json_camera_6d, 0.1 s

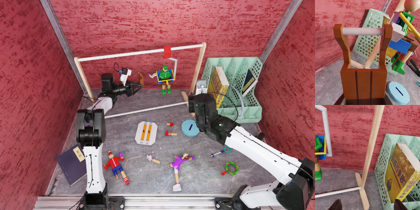R 188 -47 747, 10 -60 79, 99 -5 -16, 57. L -101 -111 948, 92 -23 31, 38 41 -83, 37. Camera 890, 2 -63 -77
{"right": {"position": [0.188, -0.047, 0.747], "rotation": [-0.135, -0.797, -0.589, 0.986, -0.047, -0.162], "gripper": 0.057}, "left": {"position": [-0.101, -0.111, 0.948], "rotation": [-0.064, -0.884, -0.462, 0.379, 0.407, -0.831], "gripper": 0.037}}

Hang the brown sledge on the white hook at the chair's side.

{"right": {"position": [0.188, -0.047, 0.747], "rotation": [-0.135, -0.797, -0.588, 0.986, -0.047, -0.163], "gripper": 0.057}, "left": {"position": [-0.089, -0.121, 0.935], "rotation": [-0.001, -0.703, -0.711, 0.266, 0.685, -0.678], "gripper": 0.000}}
